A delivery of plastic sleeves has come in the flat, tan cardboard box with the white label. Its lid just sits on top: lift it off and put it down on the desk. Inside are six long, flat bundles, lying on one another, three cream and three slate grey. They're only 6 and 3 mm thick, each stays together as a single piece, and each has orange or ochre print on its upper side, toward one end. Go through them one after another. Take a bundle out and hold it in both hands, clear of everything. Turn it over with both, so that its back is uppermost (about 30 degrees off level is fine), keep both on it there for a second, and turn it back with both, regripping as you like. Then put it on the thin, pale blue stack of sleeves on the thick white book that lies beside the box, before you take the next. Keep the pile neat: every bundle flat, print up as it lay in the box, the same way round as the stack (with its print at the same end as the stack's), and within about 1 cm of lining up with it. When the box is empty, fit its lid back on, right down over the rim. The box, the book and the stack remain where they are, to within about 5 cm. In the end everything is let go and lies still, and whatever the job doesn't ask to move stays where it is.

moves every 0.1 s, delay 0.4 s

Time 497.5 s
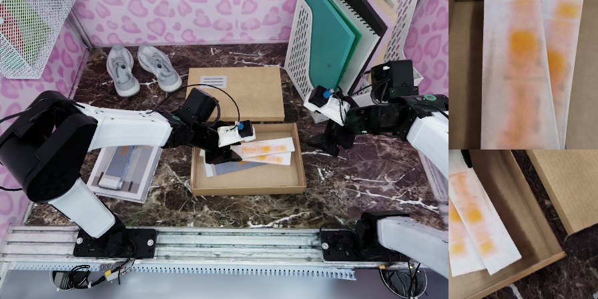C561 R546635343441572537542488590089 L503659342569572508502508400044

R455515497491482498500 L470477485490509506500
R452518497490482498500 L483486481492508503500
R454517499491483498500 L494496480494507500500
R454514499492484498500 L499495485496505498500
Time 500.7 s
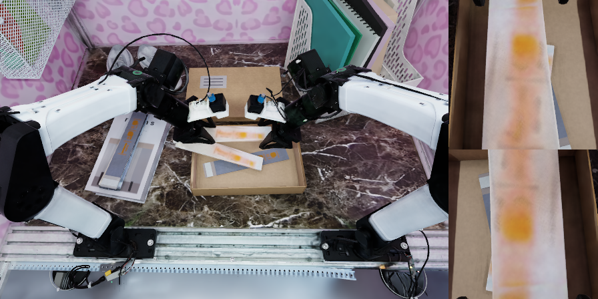C561 R516644343437578500503503600064 L487642344564577497496500400043

R502500500499501500488
R502500500499500500488
R501500499 L499500500500500500514
L500500500500500500511
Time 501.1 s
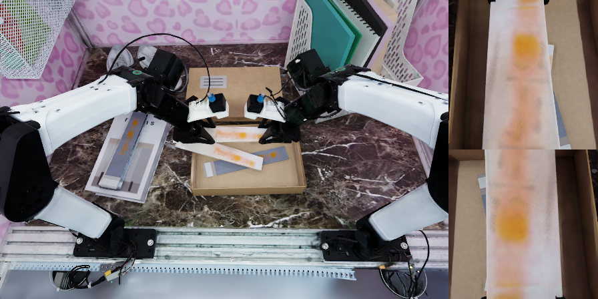C561 R516644343437578499503503600036 L487642344564577497496500400042

L500501500500500500508
hold
hold
hold
L500503499499497501500
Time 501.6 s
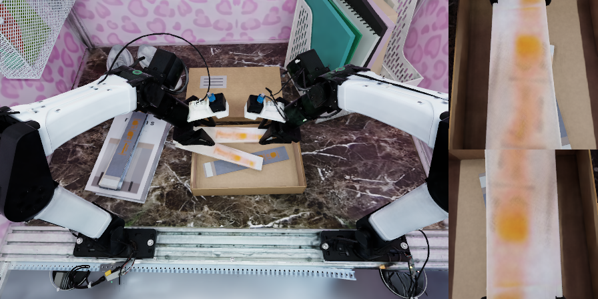C561 R516644343438578499503504600036 L487642344564577497496500400053

L500505500499495501500
L499505500499495501500
L499505498499496501500
L499505497
L499505497
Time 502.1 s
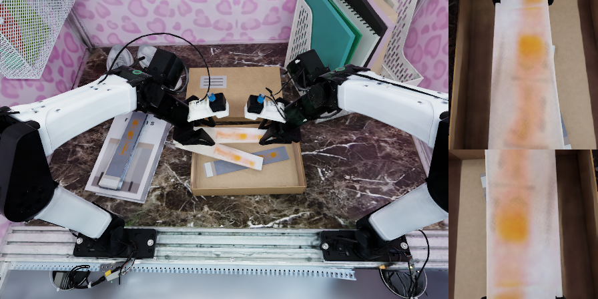C561 R516644343438578498503505600036 L487642344564577498497500400053

L499505496
L499505496
L499504497
L499502498
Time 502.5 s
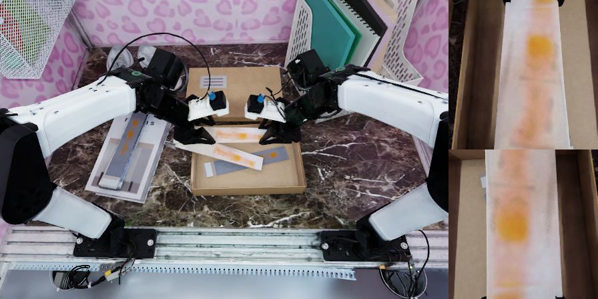C561 R516644343438578498503505600036 L487642345564577500500500400053

hold
hold
hold
hold
